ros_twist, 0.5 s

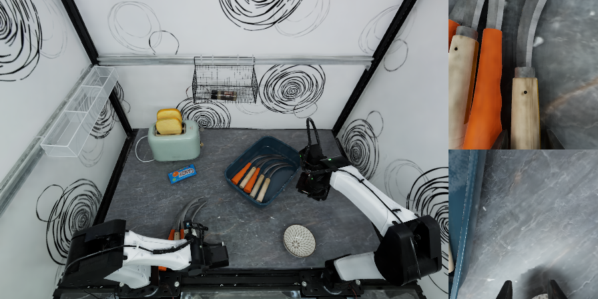R 276 -262 148, 24 -13 -96, -50 -87 -1, 31. L 105 168 19, 43 13 -89, 25 -97 -2, 31. Camera -132 68 872, 65 -2 -76, -1 -100 1

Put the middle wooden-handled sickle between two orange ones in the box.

right_twist: {linear: {x: 0.000, y: 0.000, z: 0.000}, angular: {x: 0.00, y: 0.00, z: 0.00}}
right_gripper: {position: 0.031}
left_twist: {linear: {x: -0.003, y: 0.006, z: -0.015}, angular: {x: 0.00, y: 0.00, z: 0.00}}
left_gripper: {position: 0.031}
